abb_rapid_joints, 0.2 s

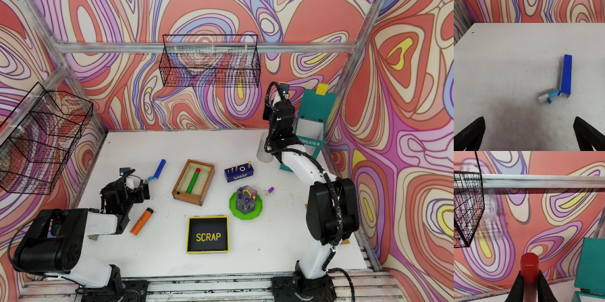R joints 11 102 82 21 22 0, 557 -259 349, 98 -19 0, -19 -98 -1, 15. L joints -1 89 20 42 -4 1, 375 313 68, 89 7 -46, 6 -100 -4, 90. Camera -124 -49 874, 64 -2 -77, -3 -100 0
T_ROB_R: MoveAbsJ [11.3,101.9,81.7,20.8,21.9,0.3], vmax, fine, tool0;
T_ROB_R: g_MoveTo 15.0;
T_ROB_L: MoveAbsJ [-1.4,88.8,20.1,42.0,-4.0,0.9], vmax, fine, tool0;
T_ROB_L: g_MoveTo 90.0;

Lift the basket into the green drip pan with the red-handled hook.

T_ROB_R: MoveAbsJ [11.4,103.5,73.7,28.7,21.5,0.9], vmax, fine, tool0;
T_ROB_R: g_MoveTo 0.0;
